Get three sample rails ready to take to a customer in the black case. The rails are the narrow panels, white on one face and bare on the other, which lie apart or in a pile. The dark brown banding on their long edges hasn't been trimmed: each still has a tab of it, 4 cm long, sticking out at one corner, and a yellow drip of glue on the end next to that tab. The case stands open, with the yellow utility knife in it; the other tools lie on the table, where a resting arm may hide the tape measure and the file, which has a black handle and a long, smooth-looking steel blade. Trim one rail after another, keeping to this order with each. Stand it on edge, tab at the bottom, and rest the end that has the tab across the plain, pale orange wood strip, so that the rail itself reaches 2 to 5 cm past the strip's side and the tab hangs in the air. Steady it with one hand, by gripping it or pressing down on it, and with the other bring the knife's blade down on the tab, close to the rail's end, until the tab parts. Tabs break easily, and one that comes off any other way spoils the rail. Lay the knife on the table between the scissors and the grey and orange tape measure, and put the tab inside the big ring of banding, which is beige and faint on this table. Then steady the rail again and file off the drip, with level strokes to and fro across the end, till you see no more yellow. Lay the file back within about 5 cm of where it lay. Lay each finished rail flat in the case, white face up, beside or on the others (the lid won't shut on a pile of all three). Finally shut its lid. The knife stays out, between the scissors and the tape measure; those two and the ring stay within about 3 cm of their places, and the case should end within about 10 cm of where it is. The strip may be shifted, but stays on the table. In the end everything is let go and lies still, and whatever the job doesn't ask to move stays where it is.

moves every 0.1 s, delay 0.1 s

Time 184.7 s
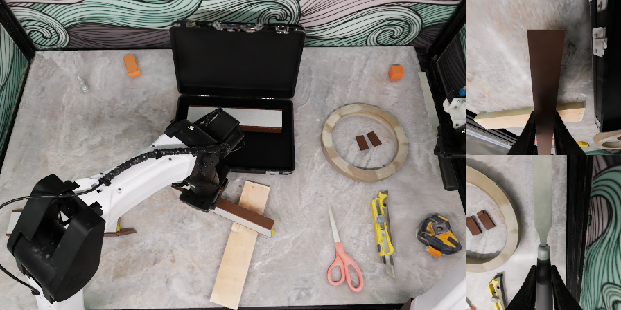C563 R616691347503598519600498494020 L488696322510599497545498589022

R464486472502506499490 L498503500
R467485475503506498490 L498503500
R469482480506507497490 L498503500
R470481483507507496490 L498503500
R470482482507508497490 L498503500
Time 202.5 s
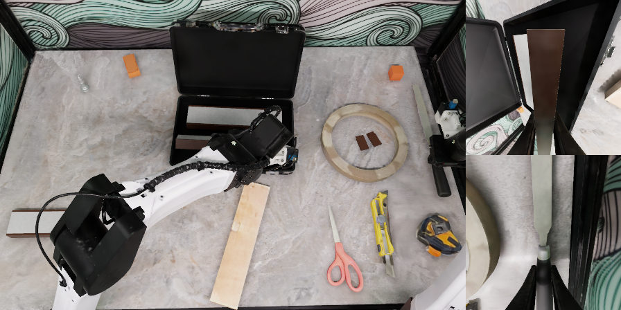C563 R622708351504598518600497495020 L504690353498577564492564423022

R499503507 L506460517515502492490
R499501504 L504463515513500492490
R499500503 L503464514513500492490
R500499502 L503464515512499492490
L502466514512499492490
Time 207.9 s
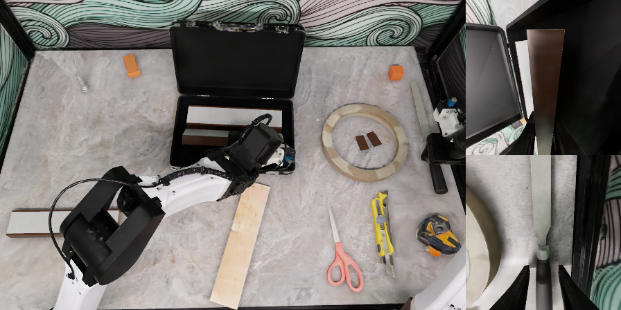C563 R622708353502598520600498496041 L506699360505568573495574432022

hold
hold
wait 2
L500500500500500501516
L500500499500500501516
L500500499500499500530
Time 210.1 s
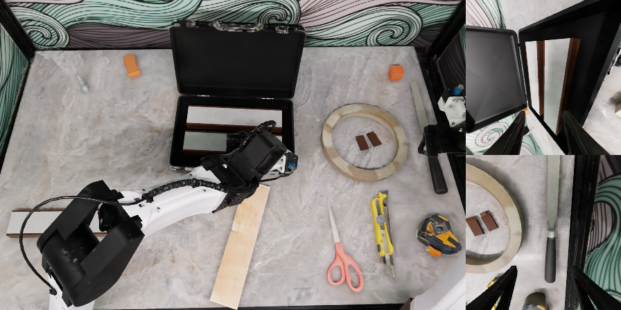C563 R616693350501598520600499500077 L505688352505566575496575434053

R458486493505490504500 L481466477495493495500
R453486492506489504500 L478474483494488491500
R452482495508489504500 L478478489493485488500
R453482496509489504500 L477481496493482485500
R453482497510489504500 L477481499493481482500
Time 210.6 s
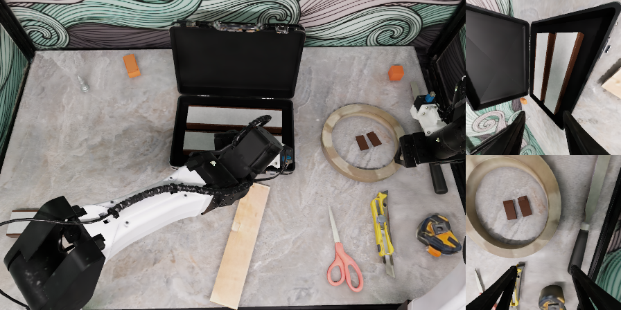C563 R599692345494598520599503512077 L500679347502569573510572431053

R454484496509490505500 L476481501493480480500
R453484496509490505500 L478480500493480479500
R453484496509490505500 L481479500493480479500
R452484495509490505500 L481479499493480479500
R452484494508491506500 L480480498493480479500
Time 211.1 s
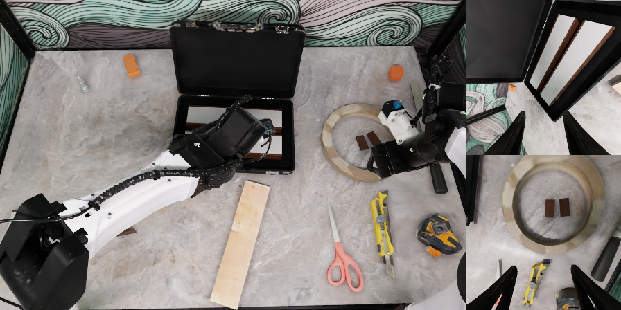C563 R582689340488596524596506527077 L491676350497574568541563434053

R453484494508491506500 L480481497493480479500
R453485494508491506500 L480481497493480479500
R453486493508492506500 L481481497493480478500
R452485493507492507500 L482481497493480478500
R452485494507492507500 L482480496493480479500
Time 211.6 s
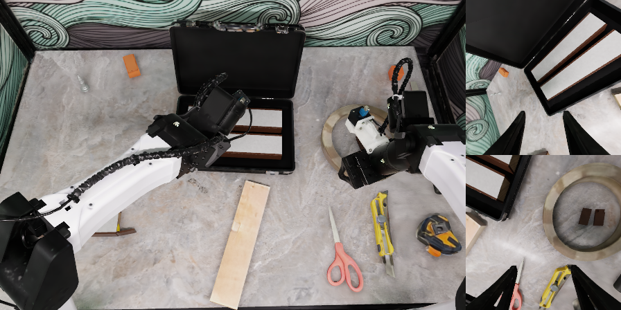C563 R564687336481595526591507540077 L483673353495579561570546446053

R452485494507492507500 L483480495494480479500
R452486492507491507500 L483481494494480479500
R452486492507491507500 L483482493494480479500
R453485493507492507500 L483482494494480480500
R452485493507492508500 L484481493495479480500
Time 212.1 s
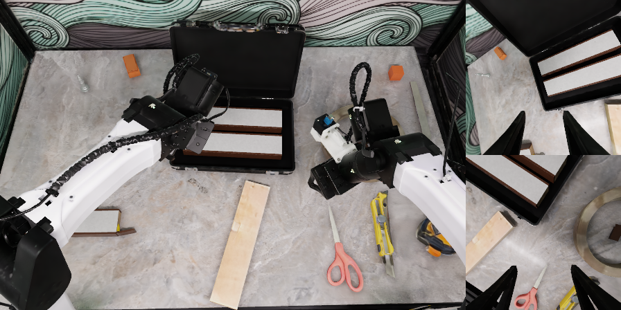C563 R546685332473593526585509553077 L475670355497584555590526466053

R452486493507492508500 L484481493495479480500
R452486493507492508500 L484482492495479480500
R452486494507491508500 L484482492495479480500
R452486494507491508500 L485482491495479480500
R451487495507491508500 L486482490496479481500
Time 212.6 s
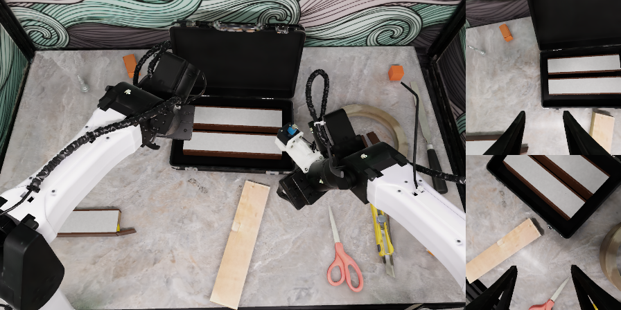C563 R528684327466590526576510564077 L468668356499587550600506492053

R450489496507491508500 L486482490496478481500
R449490498506491508500 L486483490496478481500
R449490500506491508500 L486483490496478481500
R448487501507491509500 L486483490496478481500
R446484502508491510500 L487483490496478481500
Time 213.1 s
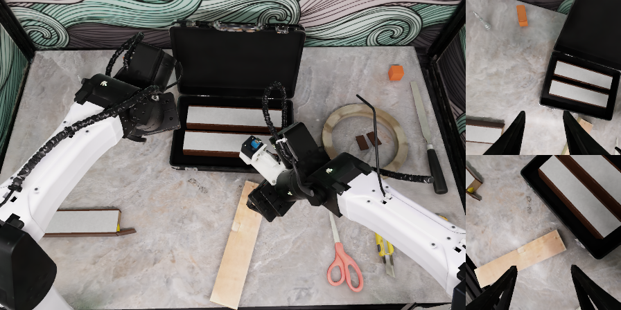C563 R510685322458588523565511575077 L461666356502589545596486525053

R445484502508490510500 L487483490496478481500
R445485502508490510500 L487483489496478482500
R445485502508490510500 L487483489496478482500
R445485501507490510500 L487483489497478482500
R444485501507490510500 L487482489497478482500
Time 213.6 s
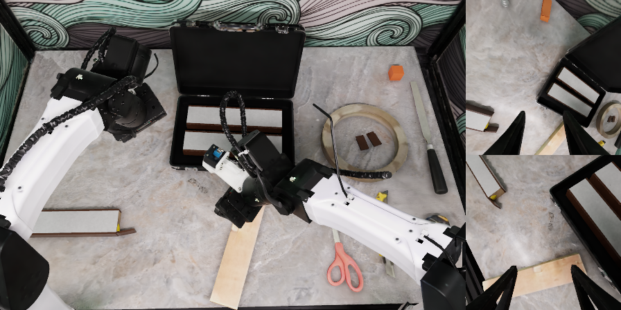C563 R494685320452585522555510583077 L455664357504590542582473550053

R443485500507489510500 L487483489497478482500
R443486499507489510500 L488485488496478482500
R443486498507488510500 L488485488496478481500
R444486497507488510500 L488486488495478481500
R444485497507487510500 L488485488496478481500
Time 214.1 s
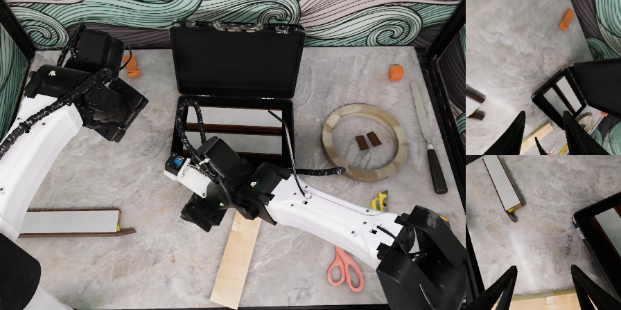C563 R476686319445581519544509590077 L448662357508591542558462572053

R444485496507487510500 L489485488496478482500
R444485495506486510500 L495486488497485486500
R444486494506486510500 L500488488498492490500
R444486493506486510500 L503489488498498494500
R445487493506486509500 L503489488499500495500
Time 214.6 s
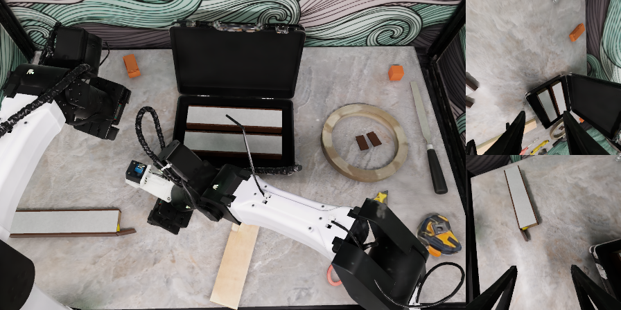C563 R457687317439578514530506595077 L443661357512590541534458584053

R445487492506486509500 L503489489499501496500
R446487491506486509500 L502489489499501497500
R449489489505486508500 L501490491
R451491489504486507500 L501493495
R465492490503490506500 L501497497
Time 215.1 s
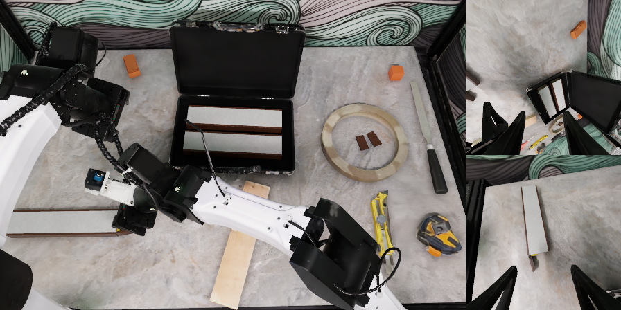C563 R438687316432572510516501599077 L444659354515590540533457584053

R470496490502491505500
R473499490502492504500
R469498492502493505500
R477497492501494504500
R482498491501495503500
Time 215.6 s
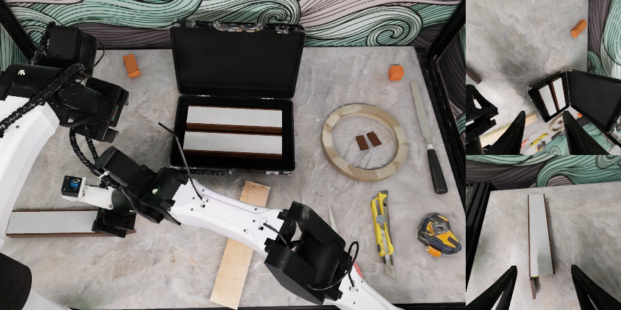C563 R428689315429571506508499600077 L444658354515591539533458584053

R483498493501496503500
R482497494501497504500
R483499494501497504500
R485499494501497504500
R485497495501497504500
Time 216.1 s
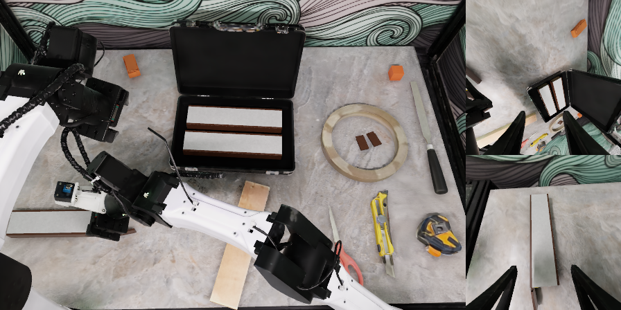C563 R424692314430571505506499600077 L444658354515591539533458584053

R484496496501498504500
R484495495501498504500
R487494495501498504500
R490493495501498503500
R492492496501498504500
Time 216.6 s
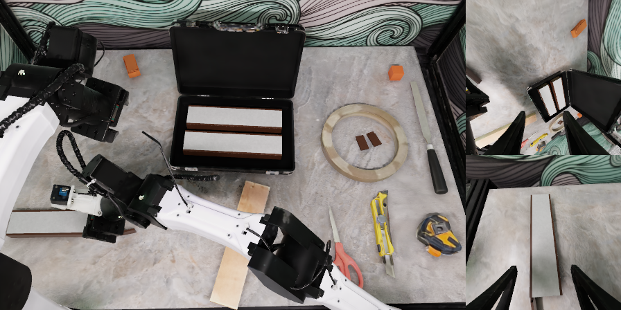C563 R422694313429571504505499600077 L444658354515591539533458584053

R492491497501499504500
R492492497501499504500
R492492497501499504500
R492492497501499504500
R493493498501499503500
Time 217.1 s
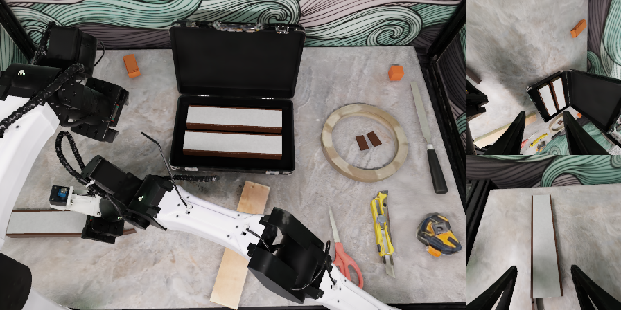C563 R421693312429570504505499600077 L444658354515591540533458584053

R495494499
R497495501
R499499501
hold
hold
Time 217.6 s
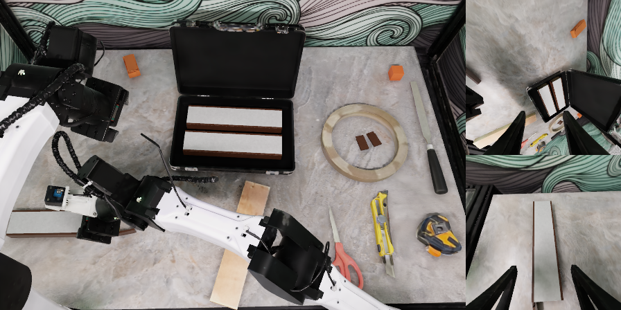C563 R419691312427568505504498600077 L444658354515590540533457584053

R501502500
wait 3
R500512502499499500500
R500521503499498500500
R500523503
R501524501
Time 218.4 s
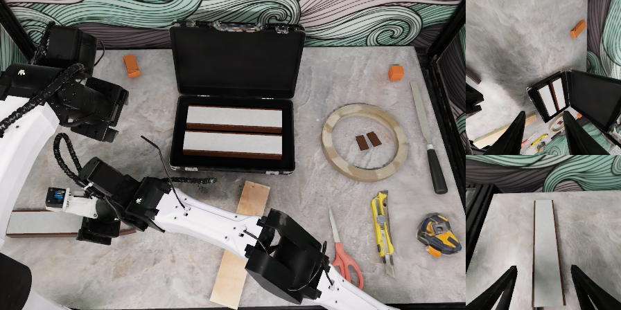C563 R418695312427568502503499600077 L444658354515590540533457584053

R503521502
R503520503501498499500
R503518503
R504518503
R504515504
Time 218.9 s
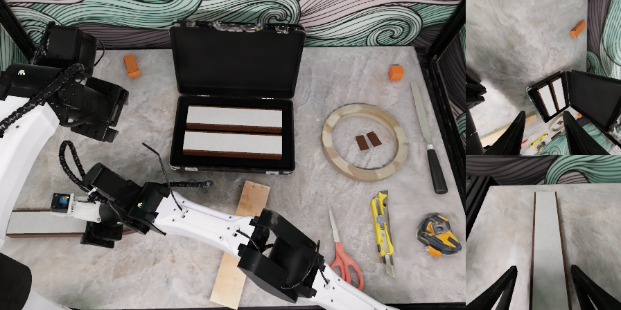C563 R418701311427568501501500600077 L444658354515590540533457584053

R504513504
R504516504
R505517504
R506516503
R506513503
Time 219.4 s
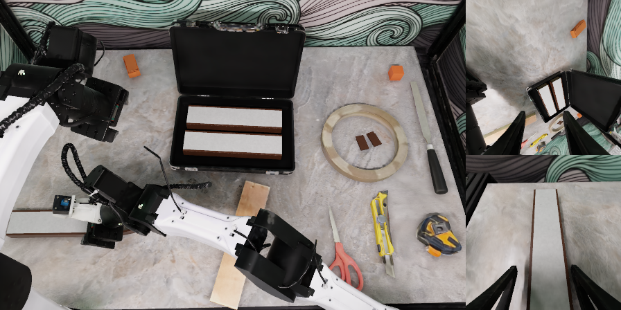C563 R418703312426567501501499600077 L444658354515590540533457584053

R506510503
R506508503
R506508503
R506509503
R505506503
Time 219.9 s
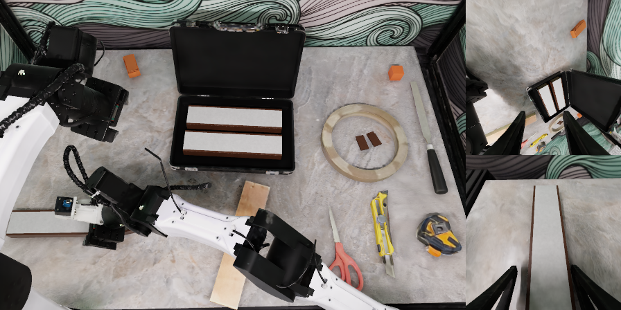C563 R418705312427568501500499600077 L444658354515590540533457584053

R503503503
R502501501
hold
hold
hold
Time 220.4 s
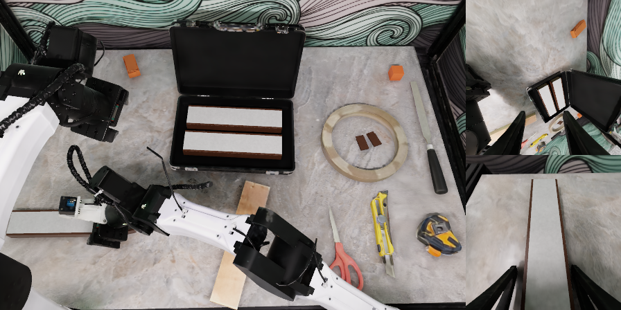C563 R419707312427569501500499600077 L444658354515590540533457584053

R499498500
R499498500
R499498500
R499498500
R499498500
R499498500
R499498500
R499498500
R499498500
R499498500
R499498500
R499498500
R499498500
R499498500500500501460
R499498500500500501460
R501484499500500500460
R502469499500500500460
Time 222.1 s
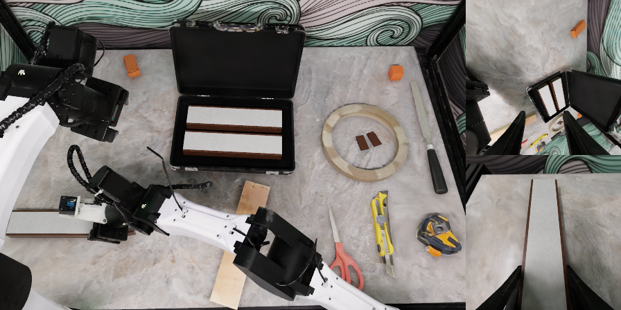C563 R419706313427569501501499600058 L444658354515590540533457584053

R502466499500500500460
R503454499
R503441500
R503441500502500503490
R504434502507500505490
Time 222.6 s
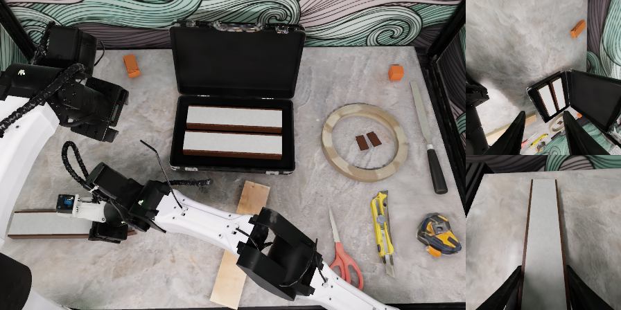C563 R421703312431573499501501600058 L444658354515590540533457584053

R504428505511499508490
R508430508519499509490
R512437509524499509490
R515448511529499508490
R512454513533499509490
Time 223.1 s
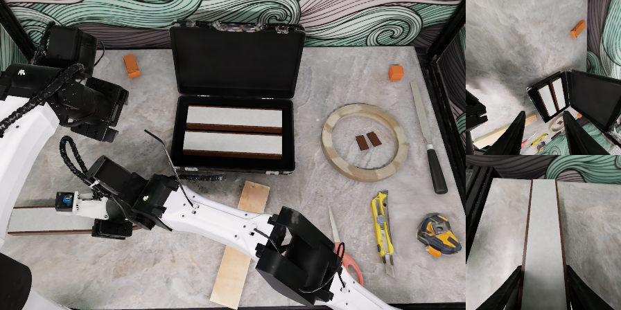C563 R427692312433574506499491600058 L444658354515590540533457584053

R511455515535499510490
R509452514537499511490
R507447514538499512490
R507444515538499513490
R507443516538501513490
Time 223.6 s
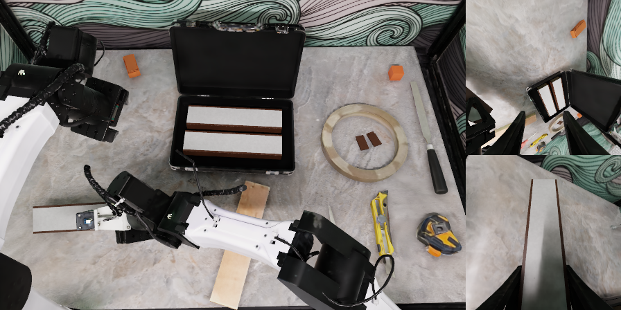C563 R439692314434570529493456589058 L444658354515590540533457584053

R509444516538502512490
R510446516538503511490 L502501488495500500500
R512447515538504511490 L505501475489500500500
R513448515537505510490 L507501464484501501500
R515448516537507510490 L509499458482501501500
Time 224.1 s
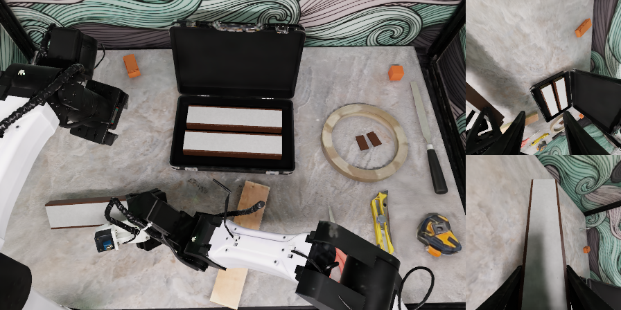C563 R447691316435557550489427568058 L444659349514593533533464587053

R517448516537508510490 L511499456481501501500
R518448516536510509490 L510501453479501501500
R520450515536511508490 L507507458479501501500
R522450515535513508490 L505512463480501500500
R522451513532513508490 L502520474481500500500
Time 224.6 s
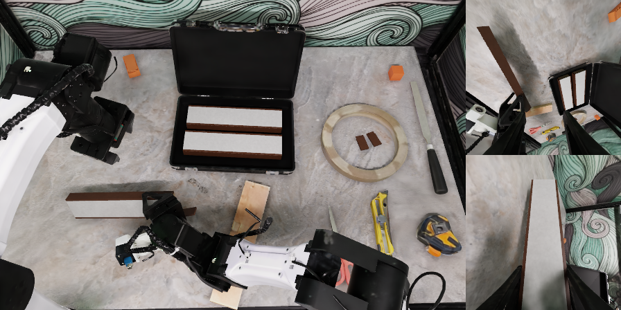C563 R456691319441540570484409539058 L447660337513598515535482592053

R521454513528514509490 L501523481484500500500
R518457511524513509490 L500525486486500500500
R514462509519511509490 L500520488489500500500
R514470507516510508490 L501512490492501499500
R514477505514510507490 L501506492494501499500
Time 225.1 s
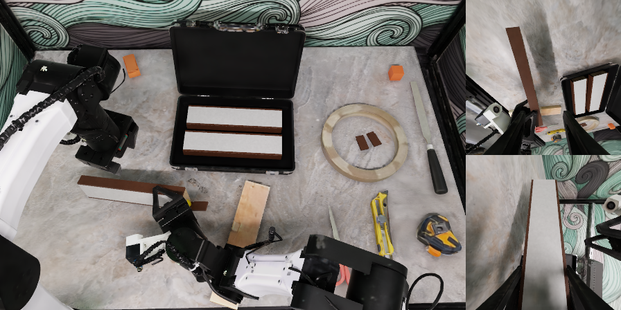C563 R461685322447524581485403518058 L447666334511599503535493593053

R515482504513509506490 L501504492495501499500
R515484503512509506490 L501504492495501499500
R514482503511509506490 L501505492495501499500
R514481503511509507490 L501504493495501499500
R512480502510508507490 L501504494496500500500
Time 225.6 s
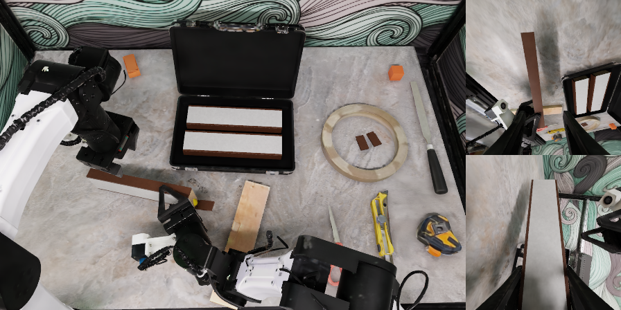C563 R465686323452516586482402508058 L447667333512599501535494593053

R510481501508506508490 L500502496
R508482501506505508490 L500500498
R507482500504504508490
R507483500503504508490
R507484500503504508490
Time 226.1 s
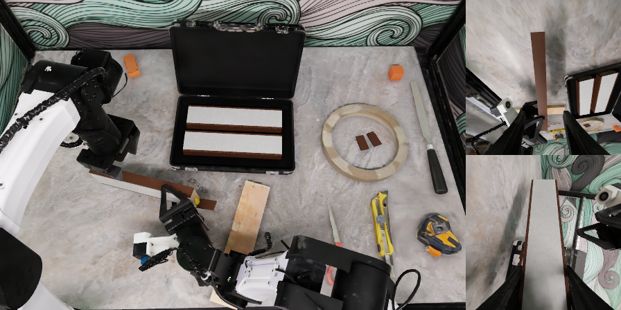C563 R466685324455512588482402504058 L447667332512599498536497593053

R505484500503504508490
R502484500503502507490
R501487500502501506490
R500491500501500504490
R500495500
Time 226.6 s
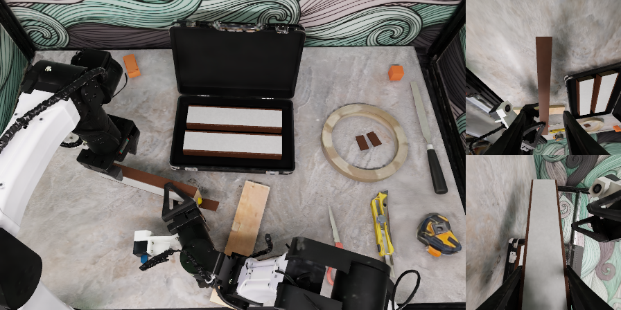C563 R467682324457507590487401502058 L447667332512599498536497593053

R500496500
R500497500
R499498500
R499497500
R499497500
R499497500
R499498500
hold
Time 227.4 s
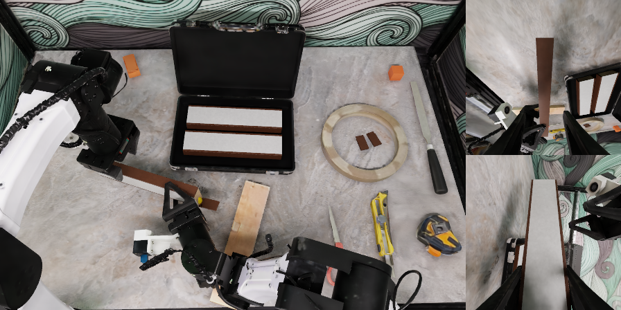C563 R468681324457506590489401501058 L447667332512599498535497593053

hold
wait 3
L501508501
L501516501501501501500
L501518501
L501517502
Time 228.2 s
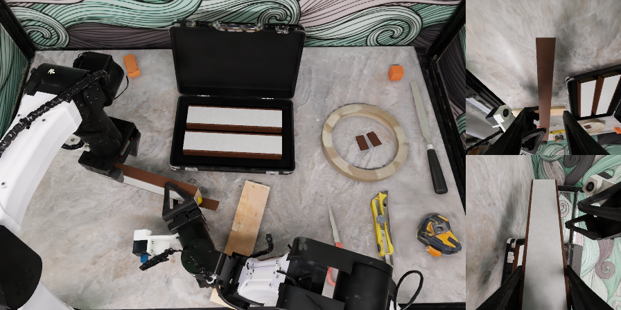C563 R468681324457506590489401501058 L447670331512599497535499594053

L503513504503501500500
L503512503503501500500
L503509503503501500500
L503507503503501500500
L503507502503501500500
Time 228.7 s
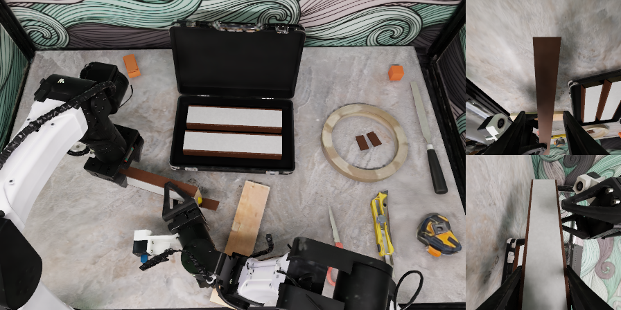C563 R468681324457506590489401502058 L447676332512599497535499593053

L502508501
L502508501
L502504501
L502501501
L502499501
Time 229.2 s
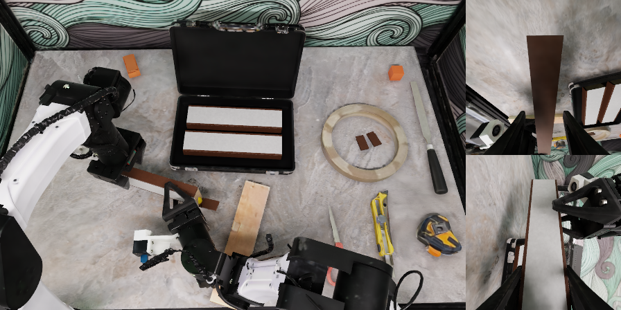C563 R468681324457506590489401502058 L448679332512599498536498593053

L502499500
hold
hold
L500497500
L499497500
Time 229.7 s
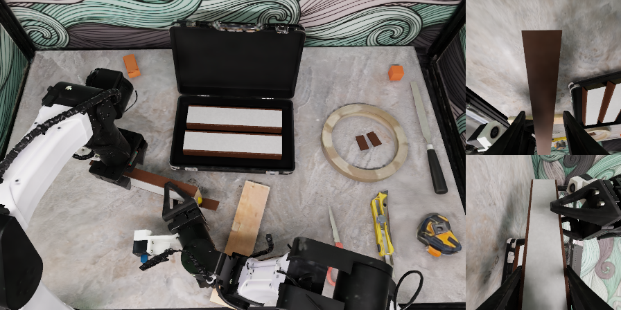C563 R468681324457506590489401502058 L448680332512599498536497593053

L499497500
hold
hold
hold
hold
L500501500500500501460
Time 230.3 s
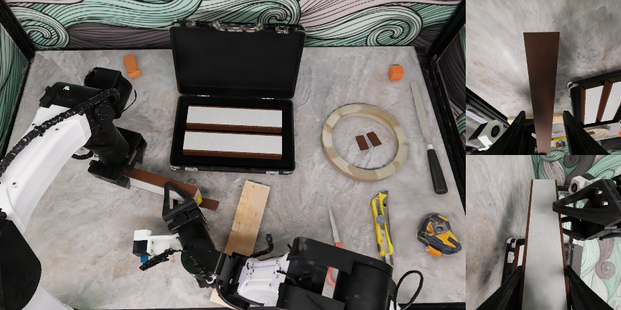C563 R468681324457506590489401502058 L448679332512599500536496593053

L500501500500500500460
L500501500500500500465
L500500500500500500478
R500500500500500500532 L500500500500500500478
R500500500500500500532 L500500501500500500478
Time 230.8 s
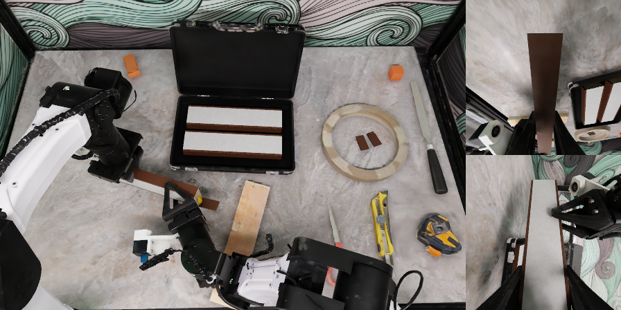C563 R468681324457506590489401502060 L448679332511599499536497593022

R500500500500500500527 L500500500
R501505499 L501499501
R502508499499500496500 L502499501
R502509499499500496500 L502499501
R508509487499500496500
R515508474499500496500
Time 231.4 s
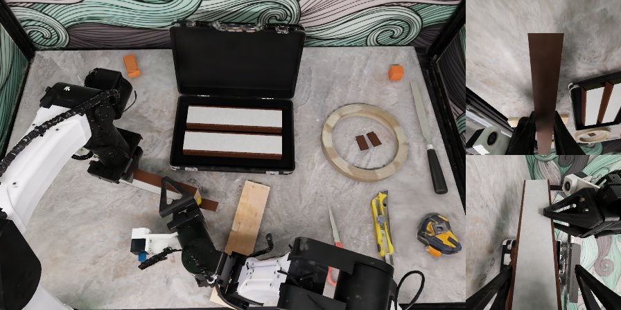C563 R467679324457504590492400501089 L448679332511599499536497593022

R520508462499500496500
R522503459
R527499467498502501500
R533497475496503503500
R540495486492504504500
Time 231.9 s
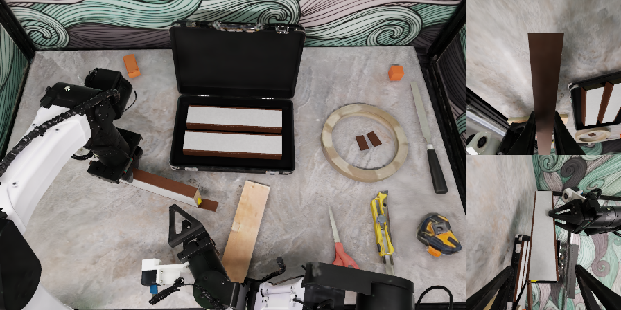C563 R473680309454507588489401502089 L448679332511599499536497593022

R543496493489503505500
R545499497486502504500
R546503498484500503500
R546508499483500502500
R546512499482500501500
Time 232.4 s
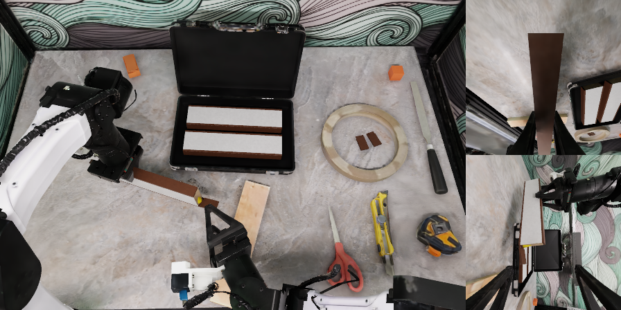C563 R489671306454511588502401514089 L448679332511599500536496593022

R544517498481500502500
R544520497480501502500
R545523497479502503500
R546524496479503504500
R547526496478505505500
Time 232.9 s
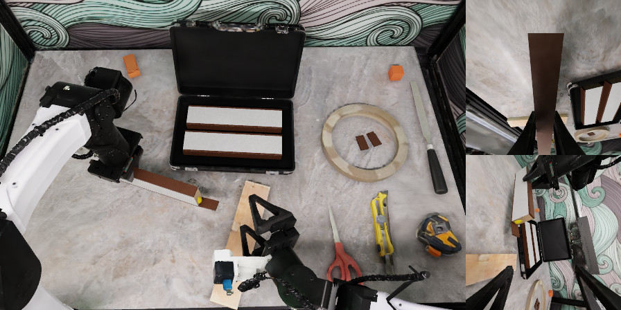C563 R508665306453521586520408533089 L448679332511599500536496593022

R546528496477506505500
R544529496476507504500
R543532496476508504500
R540535496475510502466 L514502496499501500490
R538535496474511501466 L528502493499502501490
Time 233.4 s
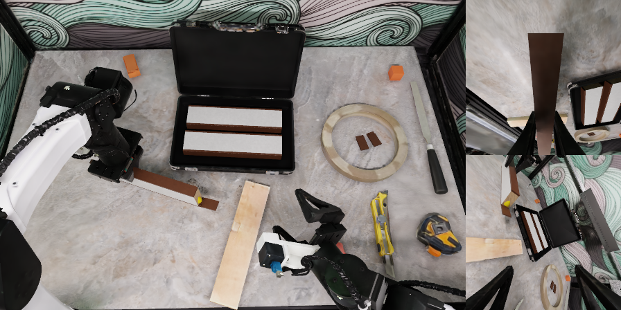C563 R524664306457529585539420547081 L448679332511599500536496593022

R536533496474513500482 L540503491500503501490
R534528496474515501500 L542502491500502501490
R532523496475516502500 L539502493500501501490
R533521496475516503500 L539502495
R533521496475516503500 L539503495501500501490
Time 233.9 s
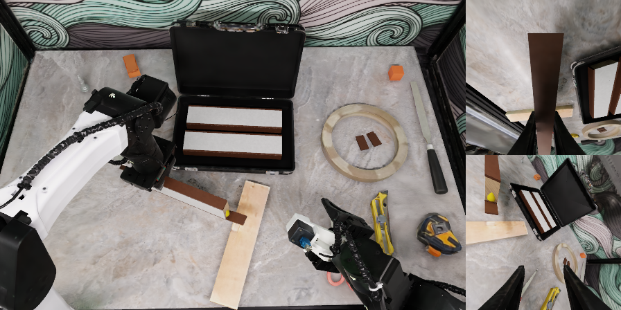C563 R538670307470548582554438557056 L465680327510599497543498590022

R532521495475516503500 L539503494501500501490
R528520494475516503500 L539503495501500501490
R525521494475515502500 L538503496501500501490
R523521493475515502500 L533507497
R521520493475515502500 L527510497501500502490
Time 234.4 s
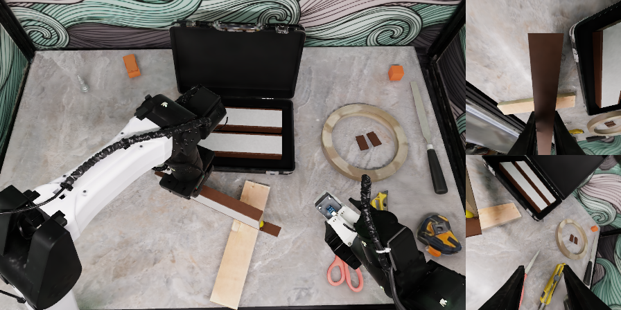C563 R550674308485567573571456555055 L483681323510599496547499588022

R519518493475516502500 L515518499
R517517493475516502500 L508523502
R516517492475516502500 L502518505
R517517491475517502500 L498513503
R517516490475517502500 L497508503
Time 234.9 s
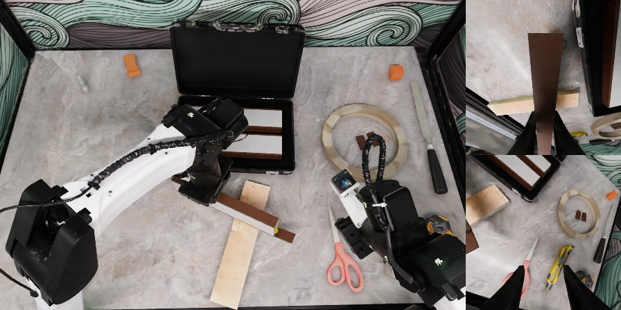C563 R557678309496584555584473547055 L489686322509600496547499588022

R517515490475517502500 L497506501
R517515490475517502500 L496506500
R517514489475517502500 L496506500
R516514488475517502500 L496505500
R516514487474517502500 L498503501
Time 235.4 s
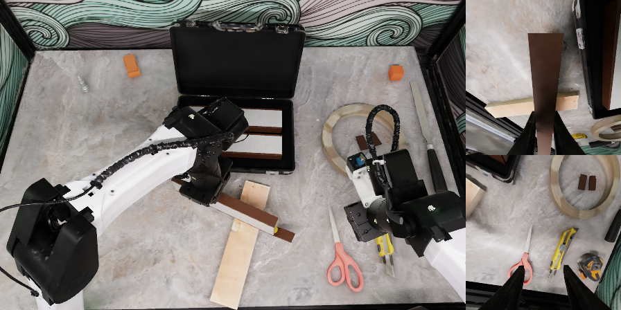C563 R565683310504596528595488528055 L489687322508600497547499588022

R516514486474517502500 L499501501
R516513485473517502500
R515512485473517503500
R515512484473517503500
R517514483476514503500
